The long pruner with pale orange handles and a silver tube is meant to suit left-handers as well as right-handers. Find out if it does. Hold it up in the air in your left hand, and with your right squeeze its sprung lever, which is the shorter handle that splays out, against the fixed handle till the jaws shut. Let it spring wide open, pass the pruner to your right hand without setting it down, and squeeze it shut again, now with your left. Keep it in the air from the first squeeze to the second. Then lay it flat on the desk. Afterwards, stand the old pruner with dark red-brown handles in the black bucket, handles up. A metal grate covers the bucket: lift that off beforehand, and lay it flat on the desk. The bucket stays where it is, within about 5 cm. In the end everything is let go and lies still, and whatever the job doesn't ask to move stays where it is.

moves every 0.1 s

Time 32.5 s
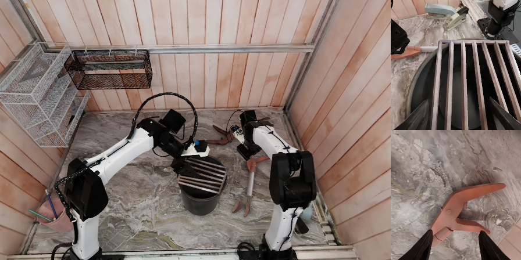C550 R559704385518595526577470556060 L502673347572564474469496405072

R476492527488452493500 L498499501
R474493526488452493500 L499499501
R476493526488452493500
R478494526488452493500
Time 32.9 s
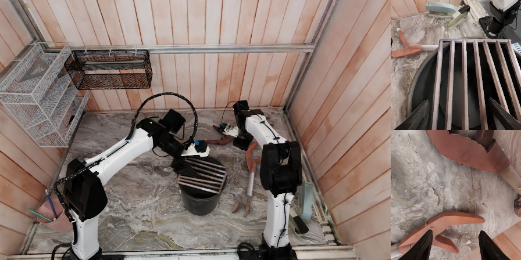C550 R555703396518595525548469582060 L502673348572565475470496405072

R480494525489452492500
R480495524489451492500
R480496522490451492500
R479496521491452492500
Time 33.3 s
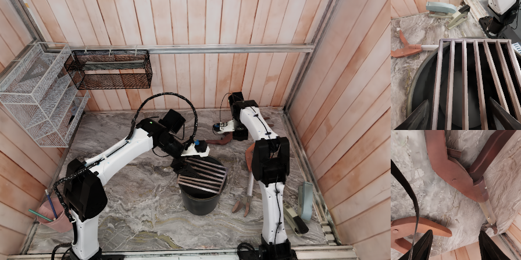C550 R551702410517595528501472596060 L502673348572565475470496405072

R480497515491456494500
R480497511492460495500
R482498504492468497500
R484499499493474498500
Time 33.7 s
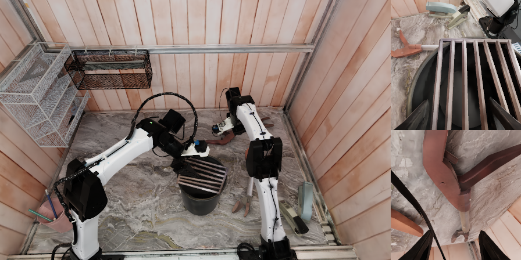C550 R548702417516594530471475592060 L502673348572565475470496405072

R486499494493481500500
R487499491494487502500
R488498491495491504500
R488498491496493504500
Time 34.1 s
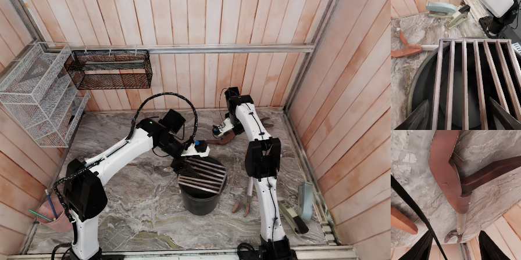C550 R548702418516594530460479589060 L502673348572565475470496405072

R489498491496494505500
R489498491496495505500
R490498492496496505500
R492497494497497504500
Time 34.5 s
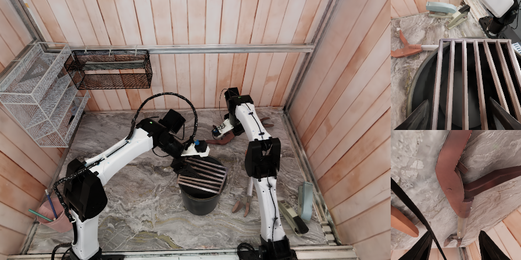C550 R546703416513595527457481588060 L502673348572565475470496405072

R494496497499498503500
R497496500
R499497501
R500497501
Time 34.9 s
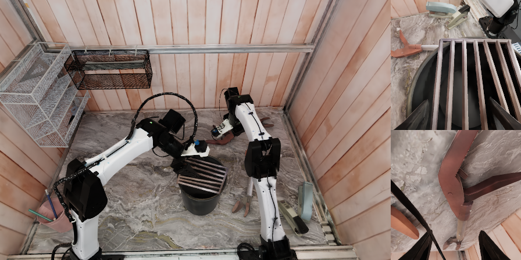C550 R545703415510596526456481588060 L502673348572565475470496405072

R501497502
R501497502
R501497502
hold
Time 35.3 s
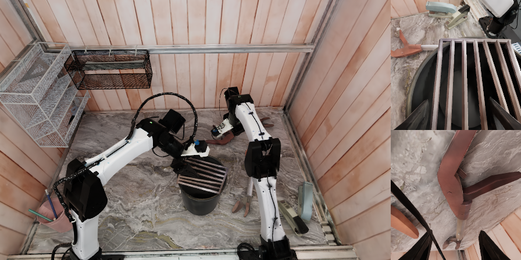C550 R545702415510596527456480588060 L502673348572565475470496405072

hold
hold
L500499500500500499460
L500499500500500499460
L500499500500500499460
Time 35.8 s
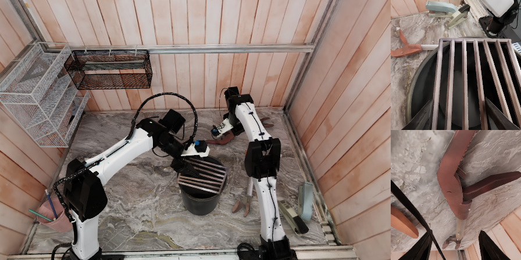C550 R545702415510596527456480588060 L502674348572565475470496405061

L501499500500500499460
L501499500500500499460
R501508504 L499488500
R500517508499501499500 L498478501
R500529512 L497465501
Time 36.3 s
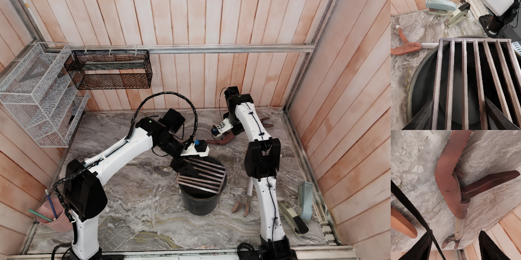C550 R544702417510595528456479587060 L501672348570567476471496404061

R501541514 L498454501
R502547509496500498500 L498454504499501496490
R504543508497500499500 L496463506497500496490
R505535508 L492480516494497497490
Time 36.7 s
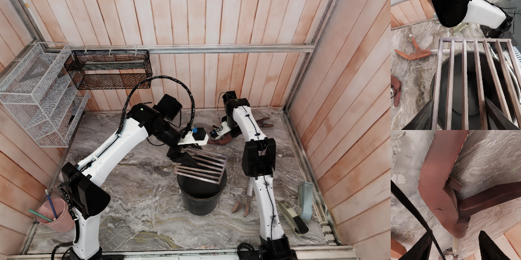C550 R544712420510596527456480588060 L500657350571567480473500404061

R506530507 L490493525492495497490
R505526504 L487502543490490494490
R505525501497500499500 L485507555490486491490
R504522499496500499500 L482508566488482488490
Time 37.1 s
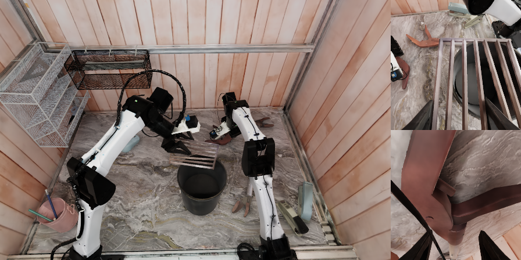C550 R544714422510595529456479587060 L494660361572568484484495401061

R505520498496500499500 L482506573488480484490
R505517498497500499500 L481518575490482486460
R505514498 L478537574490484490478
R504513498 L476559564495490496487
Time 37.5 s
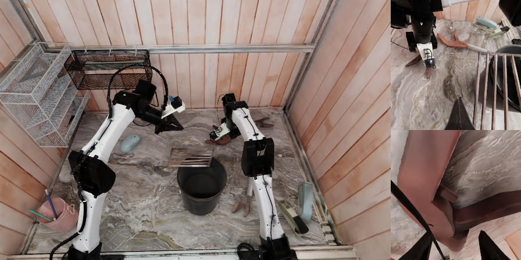C550 R544716422510596527455480587060 L484663386582557498506488401000

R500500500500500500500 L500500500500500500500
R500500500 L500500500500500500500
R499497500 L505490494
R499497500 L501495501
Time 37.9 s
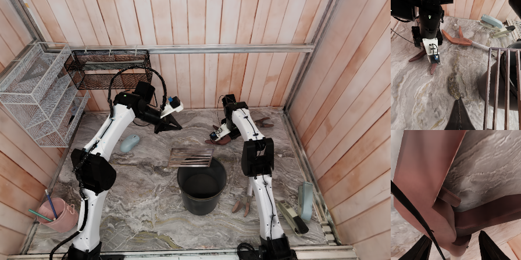C550 R544717422511596527455481587060 L483665388582557498508487401000

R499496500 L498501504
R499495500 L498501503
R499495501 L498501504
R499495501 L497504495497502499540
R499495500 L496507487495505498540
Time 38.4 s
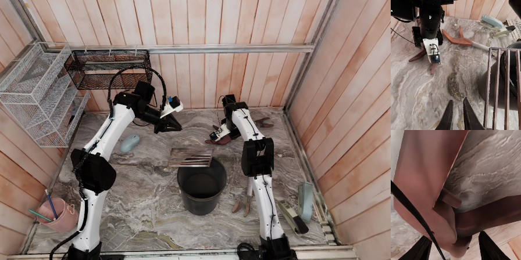C550 R544718422511596527455481587060 L483665387582557498507486401025

R499495500 L495512474491509497540
R500496500 L495517462487513495533
R500494501 L495516456486515494525
R500494501 L495511454487516493510
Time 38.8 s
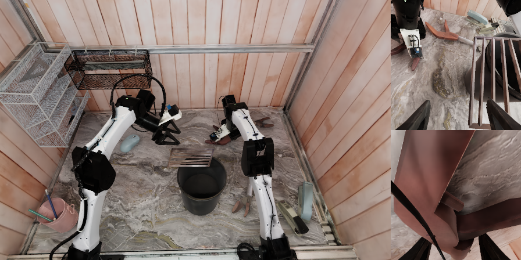C550 R544718421511596526455481587060 L481671379582555483497474403070

R500493501 L496505461490514493500
R500493501 L496504467491511494500
R500493501 L498503477493507495500
R500493501 L499504485494505497500
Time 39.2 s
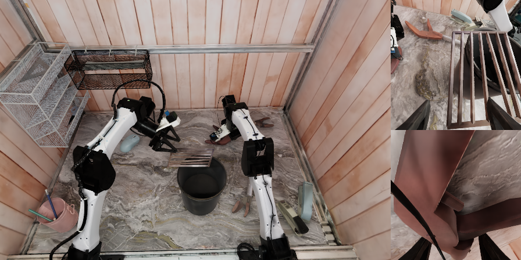C550 R544718421511596526455481587060 L480672371582550472487469406070

R500494501 L499501491496503497500
R500494501 L500500493496502498500
R500497501 L501500495497501498500
L501500496497501498500
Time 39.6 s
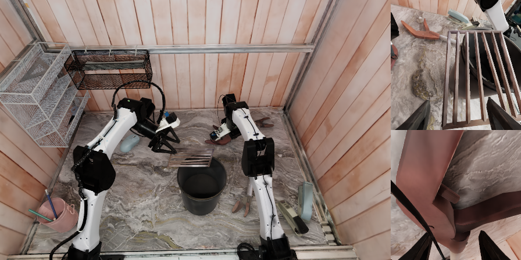C550 R544716422510596528455480587060 L480672370582549471485468406070

L501501497497501498500
L500502498
L500503499
L500504501
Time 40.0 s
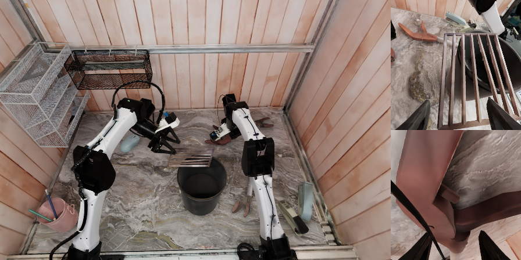C550 R544716422510596528455480587060 L480671369583547469484467407070

L500504502
L500505502
L500504502
L500503501
